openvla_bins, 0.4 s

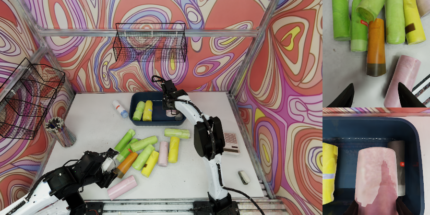R 57 -11 990, 0 12 99, 100 0 0, 41. L -232 291 766, 33 19 92, 81 45 -38, 63. Camera 885, 0 -63 -77

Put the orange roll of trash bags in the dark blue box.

128 124 135 128 128 128 0 137 120 133 133 136 128 190
